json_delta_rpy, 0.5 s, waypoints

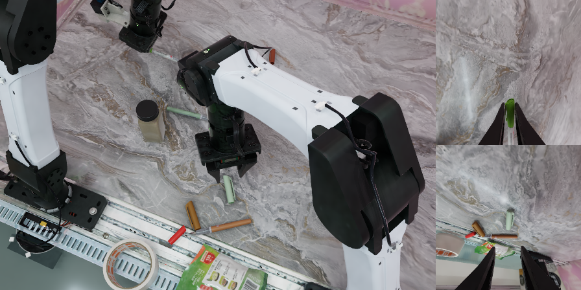R 148 -6 80, -25 -16 -95, 58 -81 -2, 39. L 381 301 53, 10 31 -95, 99 -4 9, 14. Camera -84 -78 703, 40 16 -90, 38 -93 0

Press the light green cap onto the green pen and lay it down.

{"right": {"position": {"x": 5.3, "y": 4.6, "z": -20.8}, "rotation": {"roll": -0.1, "pitch": -2.1, "yaw": -2.5}}, "left": {"position": {"x": -7.8, "y": 2.9, "z": -36.3}, "rotation": {"roll": -1.5, "pitch": 6.2, "yaw": 1.7}, "grip": 0.00}}
